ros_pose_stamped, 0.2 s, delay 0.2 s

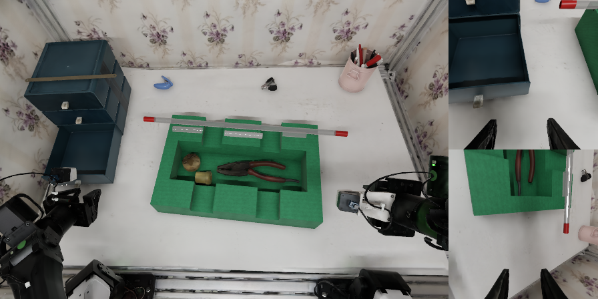R 183 -277 204, 51 20 -84, 86 -12 49, 32. L 221 385 100, 79 -5 -61, -8 -100 -1, 50. Camera 5 -5 748, 47 5 -88, 2 -100 -4
right_pose: {position: {x: 0.1827, y: -0.2775, z: 0.2037}, orientation: {x: 0.700, y: 0.655, z: 0.265, w: 0.105}}
right_gripper: {position: 0.0318}
left_pose: {position: {x: 0.2214, y: 0.3852, z: 0.0997}, orientation: {x: 0.896, y: -0.036, z: 0.443, w: 0.013}}
left_gripper: {position: 0.0499}

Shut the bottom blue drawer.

right_pose: {position: {x: 0.1827, y: -0.2773, z: 0.2038}, orientation: {x: 0.700, y: 0.654, z: 0.265, w: 0.104}}
right_gripper: {position: 0.0319}
left_pose: {position: {x: 0.2262, y: 0.4411, z: 0.0769}, orientation: {x: 0.862, y: 0.014, z: 0.506, w: -0.014}}
left_gripper: {position: 0.0501}
